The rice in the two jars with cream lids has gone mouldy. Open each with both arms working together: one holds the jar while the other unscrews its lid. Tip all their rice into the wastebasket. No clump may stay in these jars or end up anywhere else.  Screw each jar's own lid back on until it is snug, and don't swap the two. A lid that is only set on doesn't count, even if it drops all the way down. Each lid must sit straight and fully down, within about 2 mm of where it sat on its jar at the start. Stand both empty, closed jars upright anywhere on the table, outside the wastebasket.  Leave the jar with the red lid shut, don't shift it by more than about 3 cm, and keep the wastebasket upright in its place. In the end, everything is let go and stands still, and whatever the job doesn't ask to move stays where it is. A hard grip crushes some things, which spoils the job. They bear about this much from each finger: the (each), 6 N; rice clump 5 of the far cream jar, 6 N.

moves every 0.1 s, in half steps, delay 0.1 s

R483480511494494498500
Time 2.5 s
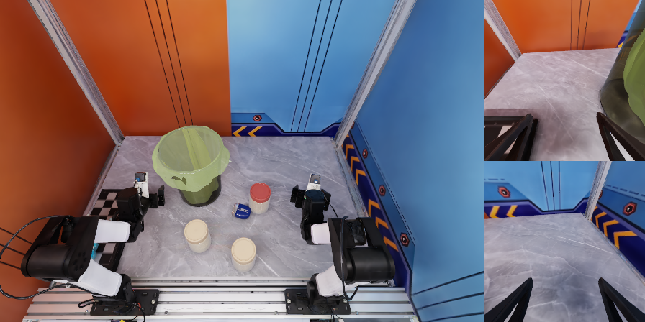C551 R566699376523537590597495477094 L405700377496539592600505502094

R465462519490490498500
R437434532486482497500
R415416538483476494500
R412440529478476492500
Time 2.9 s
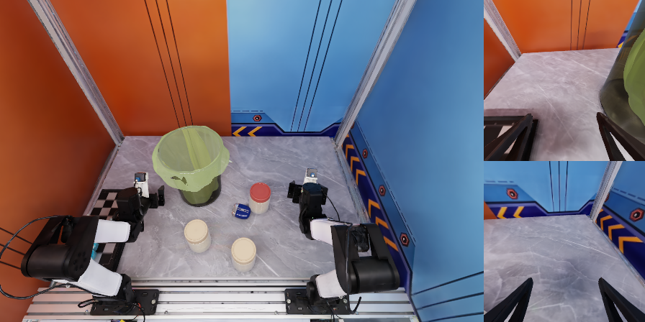C551 R560692380518540590598494483094 L405700377496539592600505502094

R418470514470478489500
R423490505468480488500
R423496499469480486500
R419496499473478486500
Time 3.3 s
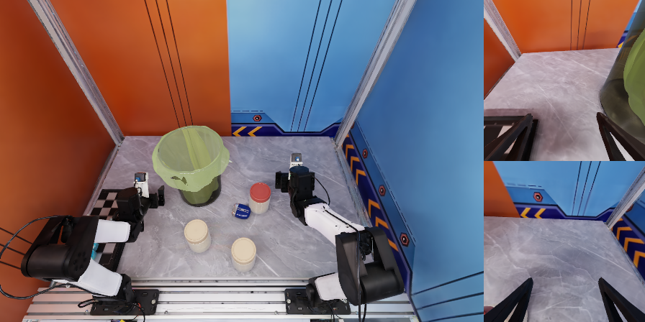C551 R546683384506547588600491498094 L405700377496539592600505502094

R418504497474478484500
R420508485474476484500
R420504474475474482500
R434502471479476483500
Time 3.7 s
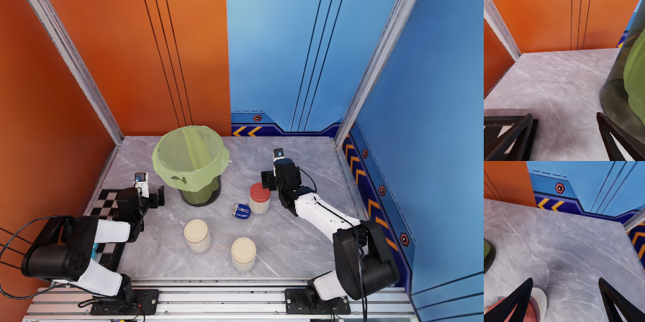C551 R531683383497557582598486513094 L405700377496539592600505502094

R436500461478474485500
R437502451478472485500
R444502451479474488500
R444498445479472488500
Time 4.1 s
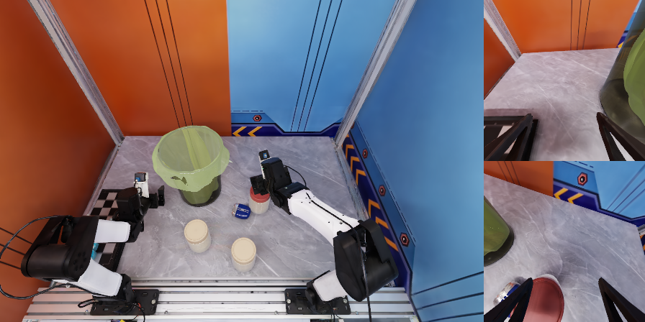C551 R521683377491566575594482528094 L405700377496539592600505502094

R444492438478472490500
R449486442482474491500
R449484436479472492500
R450482430479470492500
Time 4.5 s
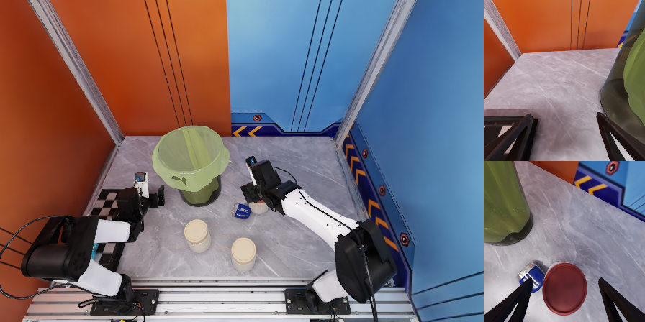C551 R512684369484574565589482542094 L405700377496539592600505502094

R454480436481472493500
R448478433481472493500
R445480430480472490500
R447482435480474490500
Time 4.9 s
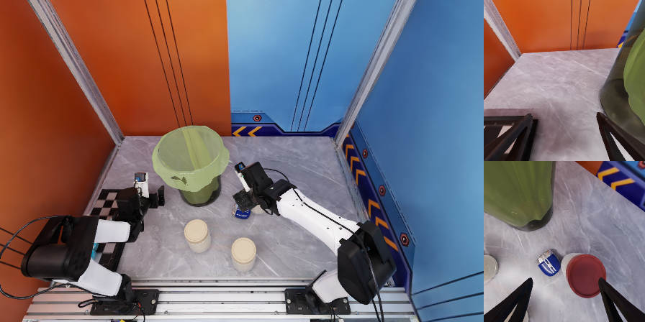C551 R504683360479581555581484556094 L405700377496539592600505502094

R443490436476474489500
R443500436473476486500
R441504435473476486500
R438502432474476484500
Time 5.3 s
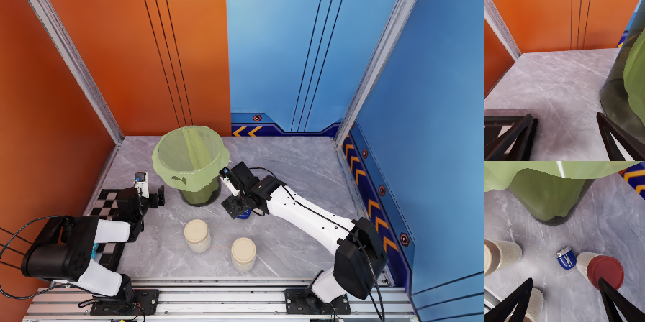C551 R493681351475586544572486568094 L405700377496539592600505502094

R440500432474478484500
R439500436474480484500
R439502434474480484500
R443506436474482484500
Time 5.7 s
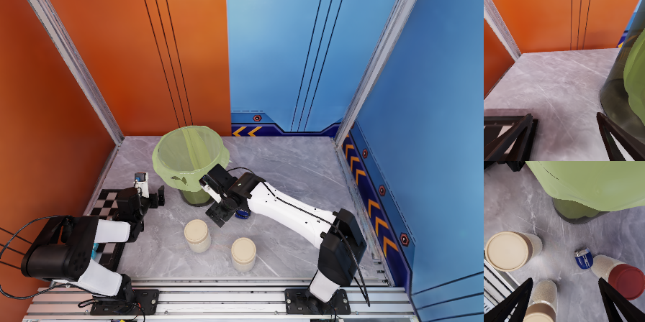C551 R481680342476592531561490578094 L405700377496539592600505502094

R454506442476484484500
R462506447480488486500
R473506453482490487500
R476504457483490489500
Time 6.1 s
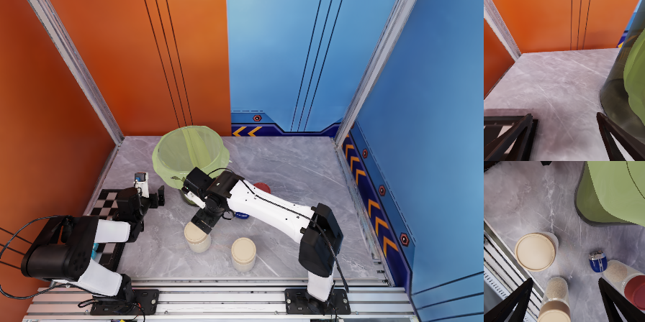C551 R472681335479595521553494585094 L405700377496539592600505502094

R480504463485492490500
R491502473488494491500
R492502476490496492500
R493502478490496492500
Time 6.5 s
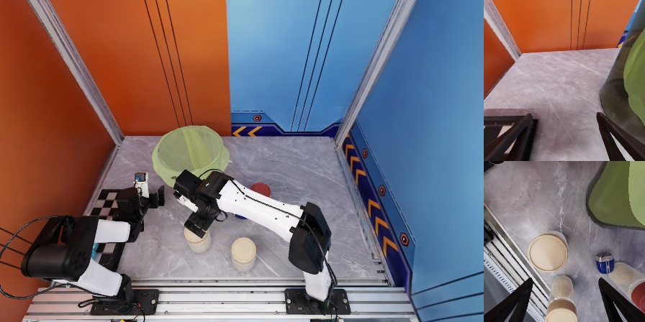C551 R468681332481597515549496587094 L405700377496539592600505502094

R490502477491496495500
R488504476489494494500
R490504475490494492500
R487502478492494493500
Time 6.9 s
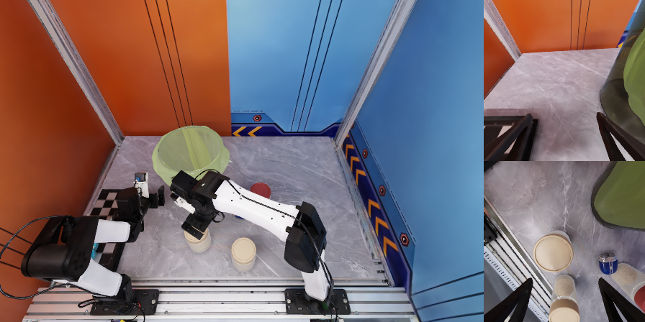C551 R466681330482598512548498588094 L405700377496539592600505502094

R494504481494496493500
R500502483493496495500
R505502487495498496500
R504502489495498496500
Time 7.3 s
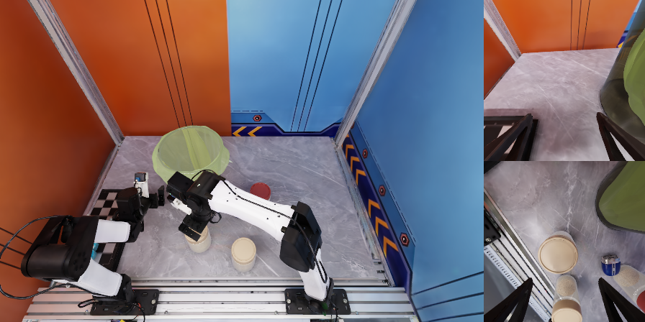C551 R464681329482598510546499589094 L405700377496539592600505502094

R504502491495498496500
R504502491495498496500
R503500493
R502500494
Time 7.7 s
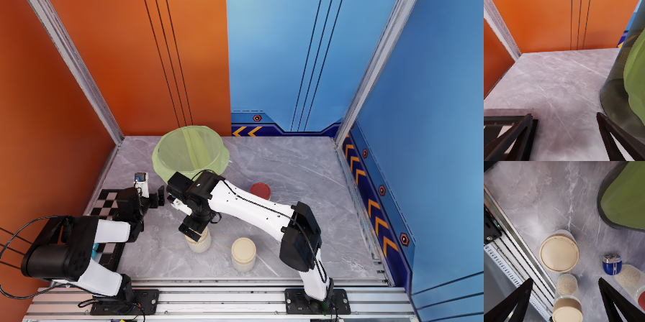C551 R465681328483598509546500589094 L405700377496539592600505502094

R500500496
hold
hold
hold
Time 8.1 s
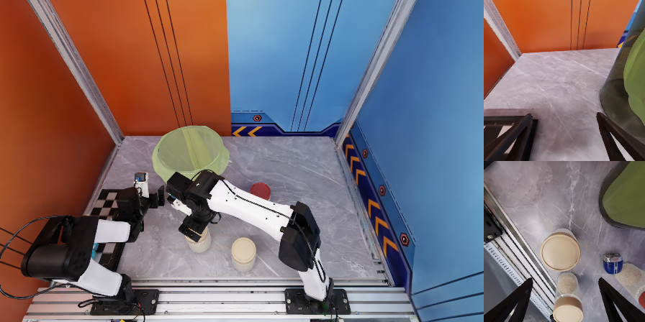C551 R465681328484598508546500589094 L405700377496539592600505502094

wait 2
R480510503
R459520508502498501500
R454530508502496501500
R461534507
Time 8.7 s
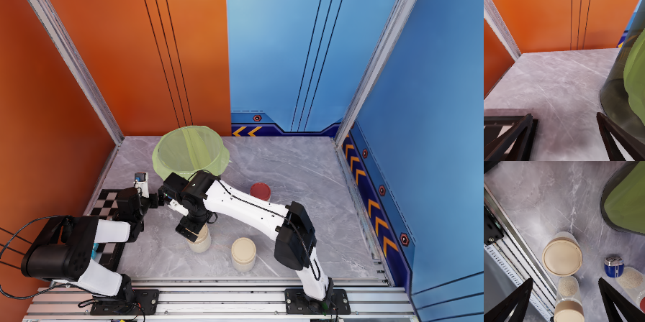C551 R461683328484598508545500590094 L405700377496539592600505502094

R479530505
R486524508
R491524507
R499532504
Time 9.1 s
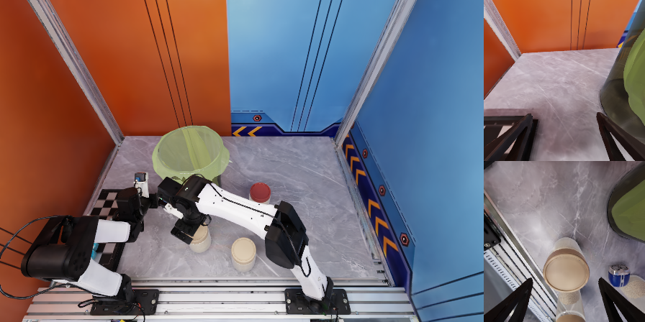C551 R457688328484598507543500590094 L405700377496539592600505502094

R501530503
R499524504
R498516506
R499514504
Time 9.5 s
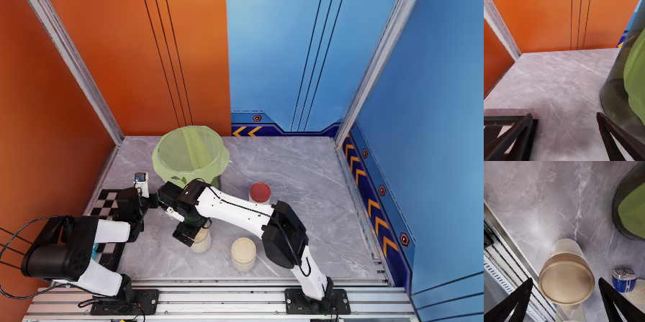C551 R458693328485599507543500590094 L405700377496539592600505502094

R502516501
R504518500
R504512501
R504504501
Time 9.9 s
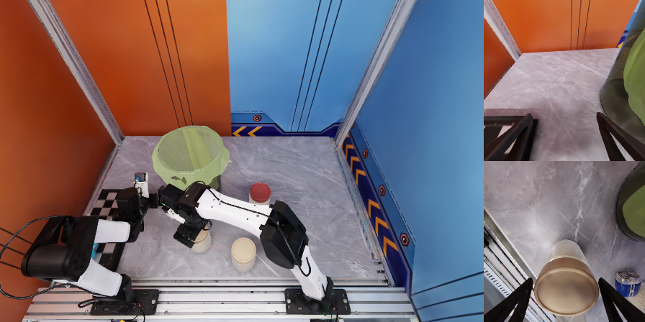C551 R458696328485599507543500590094 L405700377496539592600505502094

R501496503
R502494501
R504492501
R504492501
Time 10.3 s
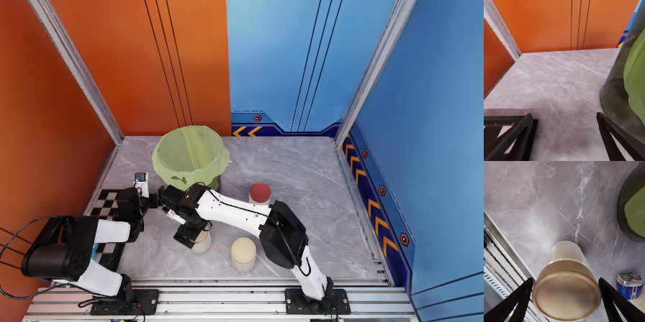C551 R458697328485599507543500590094 L405700377496539592600505502094

R504490501
R502486501
R499486502
R499490502
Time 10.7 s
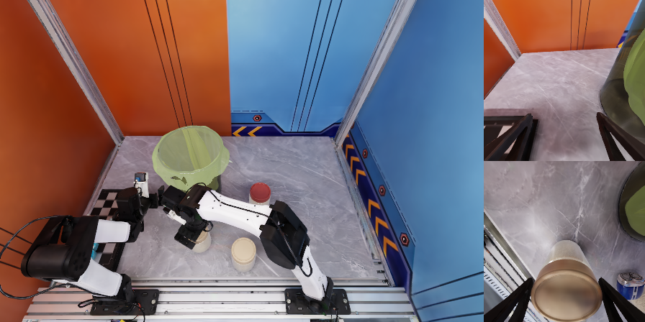C551 R458697328484598507543500590094 L405700377496539592600505502094

hold
hold
hold
R500502500499500497491
R500502500499500497491
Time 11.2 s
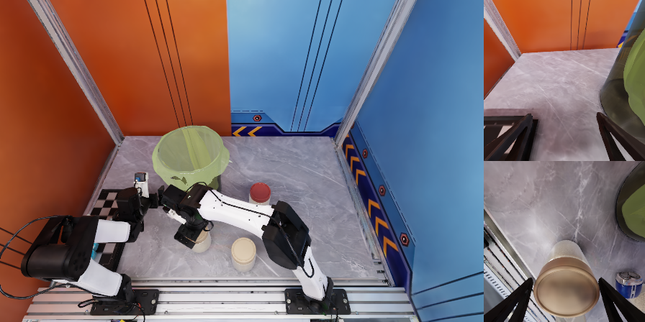C551 R458696328483598508544500590092 L405700377496539592600505502094

R500502500499500497482
R500502500501500498482
R499502502500500500482
R499502502500500500491
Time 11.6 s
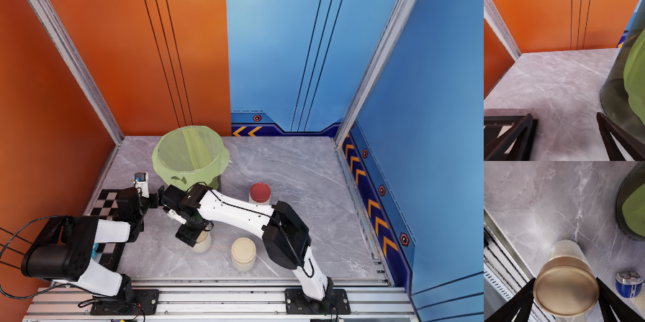C551 R458696328483598508544500590083 L405700377496539592600505502094

R497502501500498500491
R501476498497500501491 L505484474500508500500
R503450497496502505490 L513470449499518502500
R509436493492508514490 L531454435501526503500
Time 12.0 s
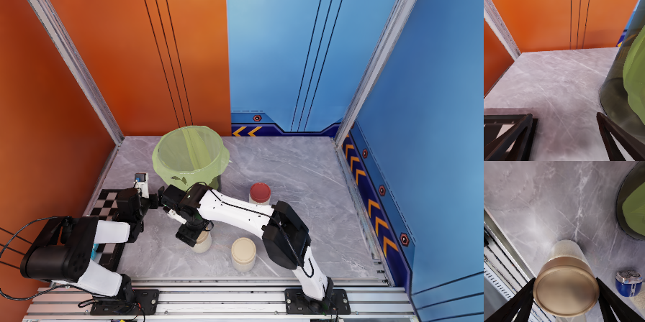C551 R459695328484599507544500590083 L406700375497540592600505501094

R516434491490514522490 L547448437502530501500
R523432483487516529490 L559464441497532501500
R528426483485518533490 L566480439491532501500
R522424487486520537490 L572484440490532503500
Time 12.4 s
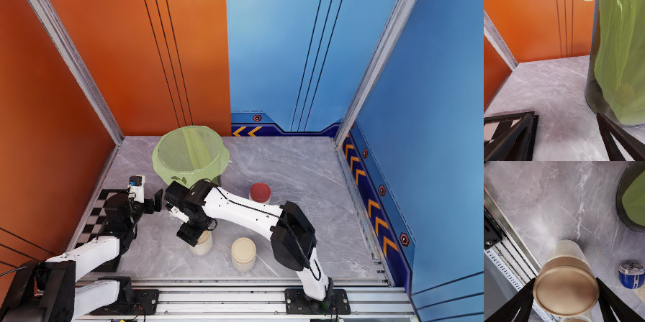C551 R462690325481598502548507587083 L411688367508534594599506489094

R514428486487520540490 L574482440490532503500
R502446490490514533490 L550496457490524503500
R502448490490512533490 L548494458490522503500
R502444490488514536490 L551484455491524501500
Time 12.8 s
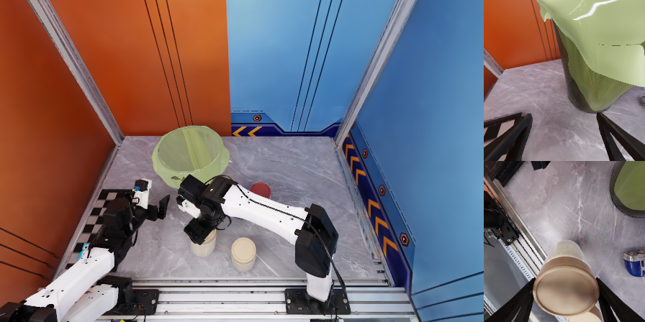C551 R466683323470595499555518582083 L420684359521535591597506475094

R509438488485516539490 L565462447497530501500
R503440493491512535490 L548460465500522500500
R497434492490512537490 L544458463500522500500
R495436490490514539490 L547460456498524499500
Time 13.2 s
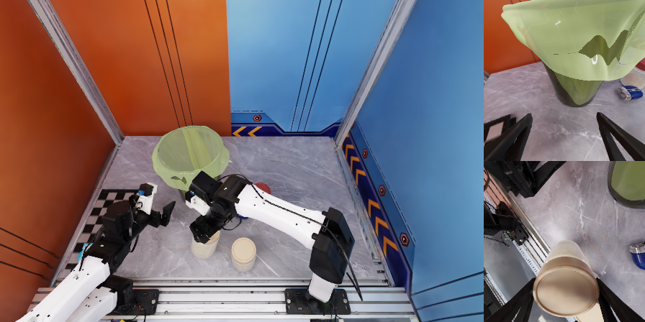C551 R470678321462592496559528576083 L428680353532536588593506464094

R503436486486516542490 L557450445500528500500
R510432485486516544490 L560438437504532500500
R510426485487516546490 L556444436503532499500
R508424486486516548490 L551454432500532500500
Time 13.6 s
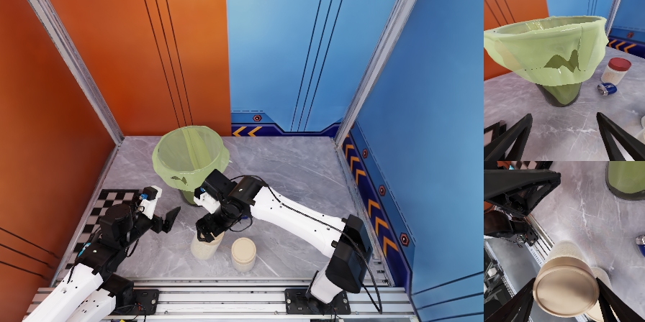C551 R474673319452587494562539568083 L436673345544535583587506451094

R513428483486516548490 L551458427499532502500
R519432484485516546490 L551458423500534500500
R526434482485516546490 L546458423500534500500
R534440485487514544490 L544464423499534502500
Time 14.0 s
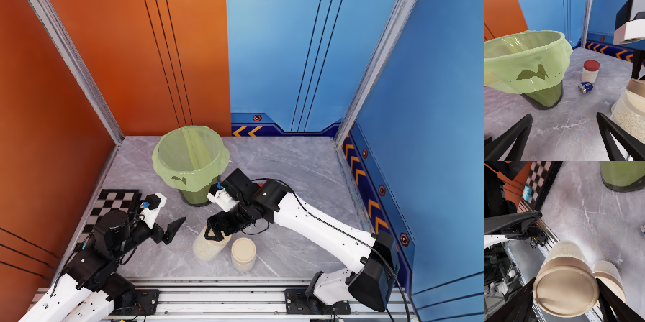C551 R481668316440580494564552557083 L445667334558533574577506436094

R540446485490512543490 L546468419499536502500
R537452486491510540490 L541472426502532501500
R515456489496502533490 L538480429502530501500
R492462493500496528490 L536482439502528501500
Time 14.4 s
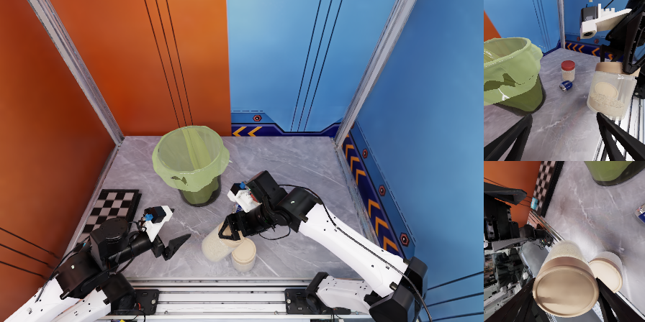C551 R490664315432573496564562545083 L454664321573535559561506421094

R481468495502492522490 L533482446503524499500
R480472497503492520490 L522480464503516497500
R482474497503494520490 L519482473503510497500
R482474497503494520490 L516486480503508497500
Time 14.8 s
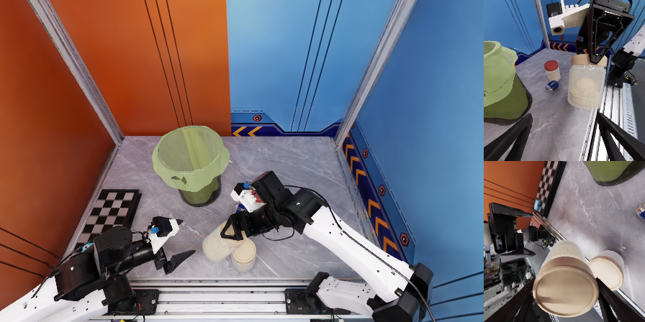C551 R491663314430571496562564544083 L459664312580537548549507413094

R483474500504494519490 L518486481503508497500
R486474503504496517490 L516488487502506494500
R488478504506496513490 L515488489502506494500
R492486503503498508490 L514488490502504494500
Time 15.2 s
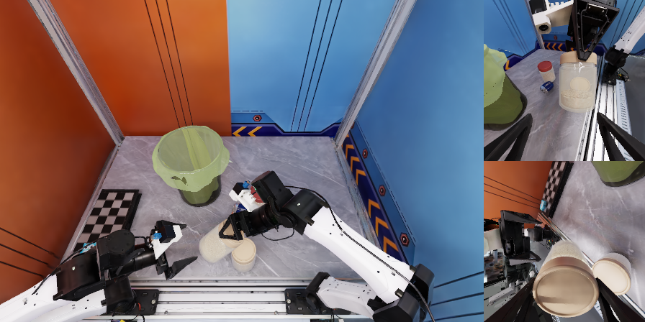C551 R489661313426567494557568545083 L462665309582537543543508410094

R497494501 L517492489502504494500
L517494489502504494500
L515494495502504494500
L509492499
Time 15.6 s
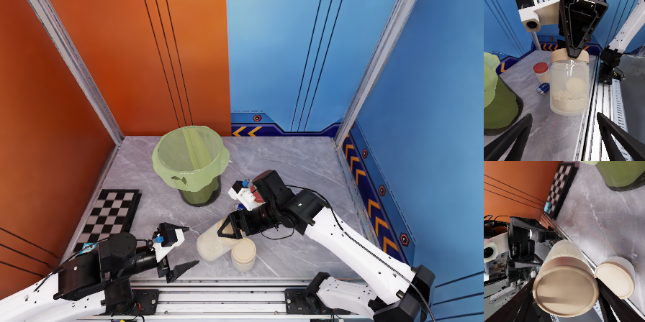C551 R488660314424564494555569547083 L464665306584537540540509409094

L508490501
L506490502
L506490500
L504492500
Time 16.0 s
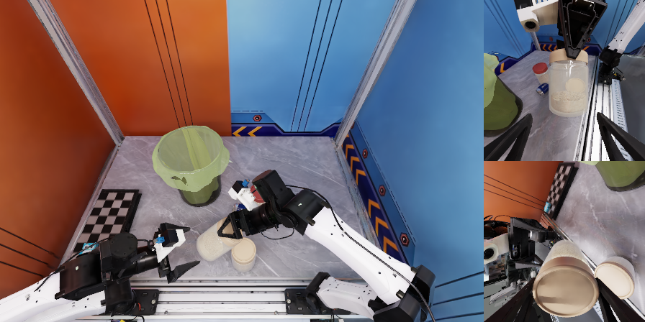C551 R488660314424564494555569546083 L464665306584537540540509409094

L504492500
L504492500
L502494501
L502496501
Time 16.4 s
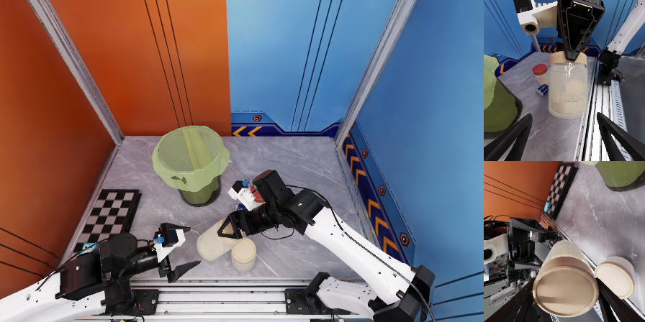C551 R488660314424564494555569546083 L465664306585535540539509409094

hold
hold
hold
hold
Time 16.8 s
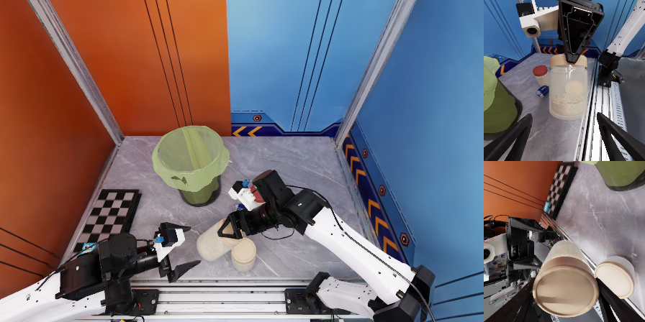C551 R489660314424564494555569546083 L465664306585534540540508409094

L513504500
L528506500498504499500
L535510503
L538510508499504497500
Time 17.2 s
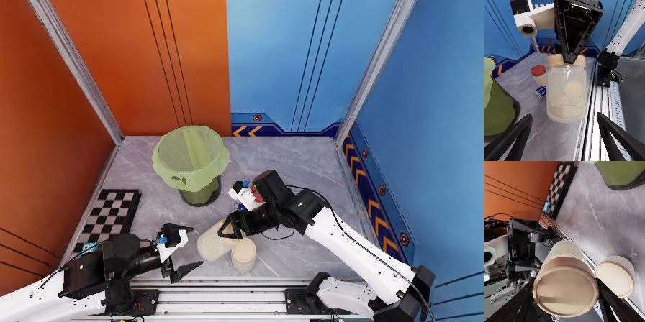C551 R489660313424565494555569546083 L467665306585536539539508408094

L535504509502502494500
L536500512503502493500
L534496513503502493500
L529494513503500493500
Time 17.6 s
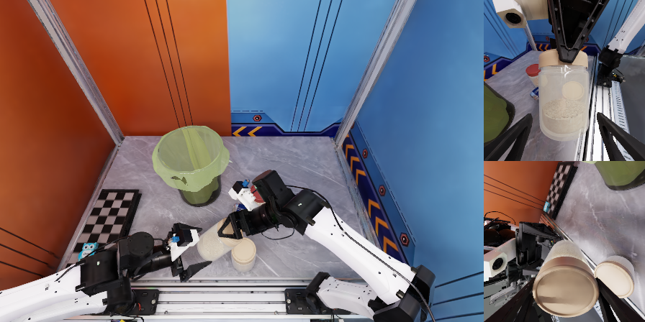C551 R489660314424565494555569546083 L473669308585537538538508408094

L525492512503500493500
L524492511502500494500
L522494508
L521494508
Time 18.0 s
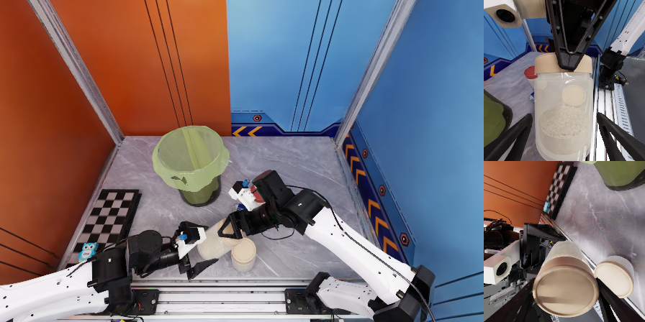C551 R489660314424565494555569546083 L477670309585536538538507408094

L517490506502500494500
L515492506502500494500
L515492506502500494500
L514498508
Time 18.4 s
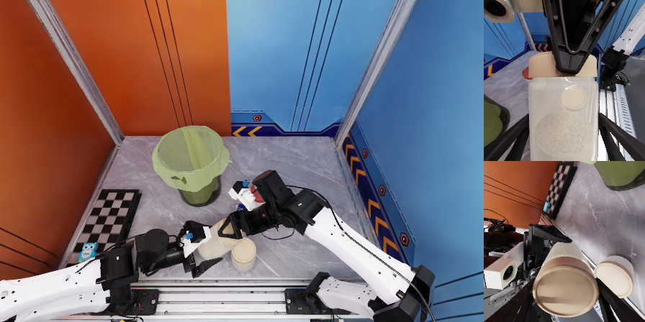C551 R489660314424565494556569546083 L479671310585537538538507408094

L511502506
L506498502
L504494501
L502494501
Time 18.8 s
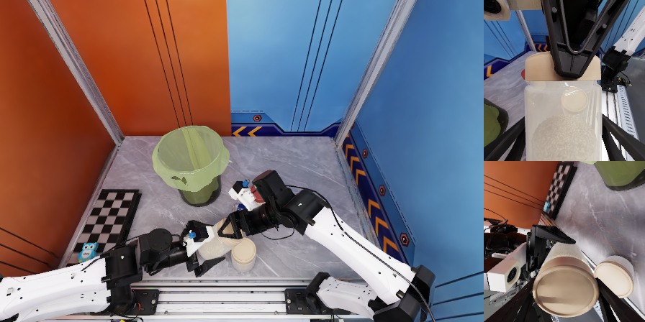C551 R489660314424565494556569546083 L481672311585536538538507408094

L502496501
hold
hold
hold
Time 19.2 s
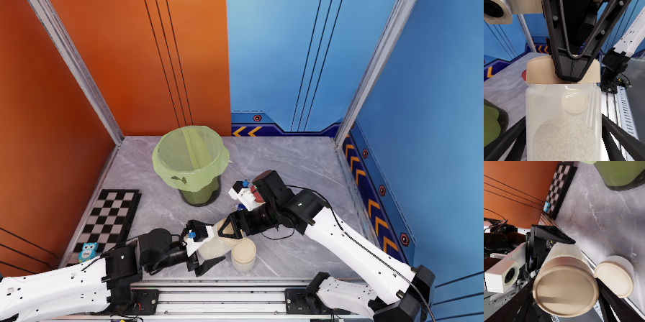C551 R489660314424565494556569546083 L481671311586535538538507408094

hold
L498500499500500500491
L498502499500500500491
R498498499507494503490 L498502499500500500482
R498498499516486504490 L498502499500500500482
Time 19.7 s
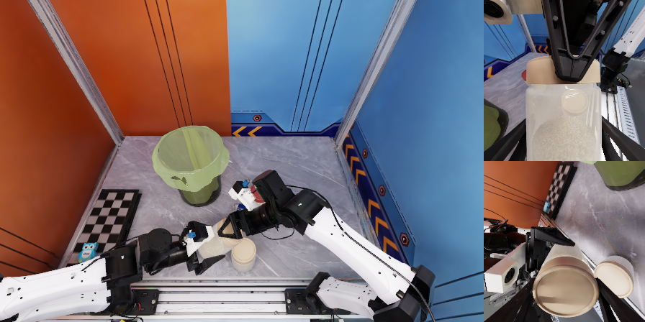C551 R489660314424565494555569546083 L481671311586535538538507408084

R498496499521478506490 L498500499500502500482
R497496497527474508490 L498500499500502500491
R497496497533466510490 L498502499500500500491
R497498497537462514490 L498502499500502500491
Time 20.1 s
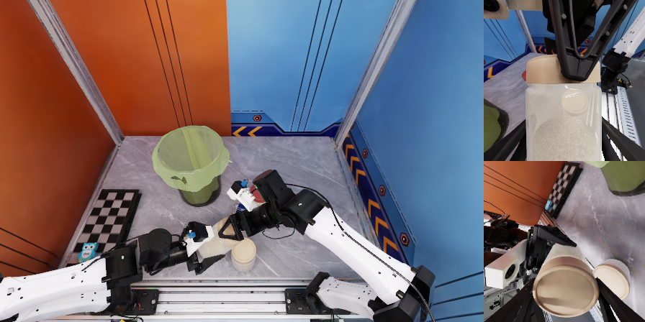C551 R489660314423564493551566555083 L481671311586535538538508408083

R498498495541456516490 L498504499
R498502495543454516490 L498506499
R498502495545452517490 L499506497
R498502493545452517490 L497506497
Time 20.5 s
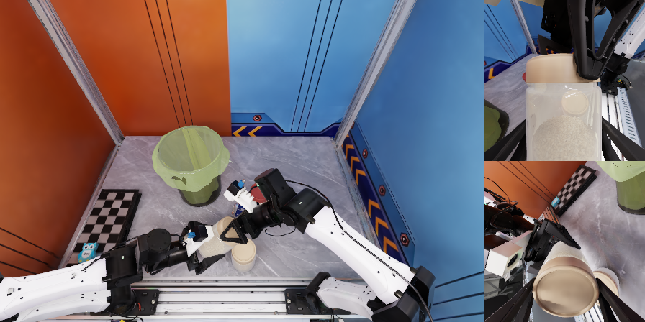C551 R489659314421561491536557574083 L481670311586534538538508408083

R500502494545452517490 L497506497
R501504492545452517490 L498506495
R501504492543450516490 L500508496
R503504493543452516490 L500508496
